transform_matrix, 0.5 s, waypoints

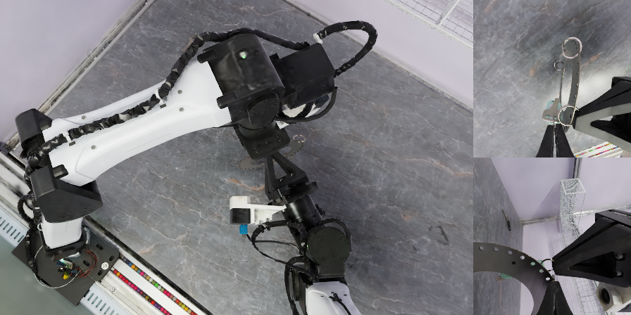R 346 59 169, 48 87 10, 7 -15 99, 2. L 354 92 188, 10 -5 -99, -49 -87 0, 1. Camera 169 7 769, 22 16 -96, 58 -81 0
right matrix: -0.875 0.068 0.480 0.346 0.467 -0.146 0.872 0.059 0.129 0.987 0.095 0.169; gripper: 0.002
left matrix: 0.868 -0.487 0.101 0.354 -0.484 -0.873 -0.051 0.092 0.114 -0.004 -0.994 0.188; gripper: 0.001

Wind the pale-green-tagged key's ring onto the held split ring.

right matrix: -0.875 0.067 0.480 0.346 0.467 -0.146 0.872 0.059 0.129 0.987 0.096 0.169; gripper: 0.000
left matrix: 0.864 -0.487 0.129 0.361 -0.482 -0.874 -0.068 0.089 0.146 -0.003 -0.989 0.188; gripper: 0.000
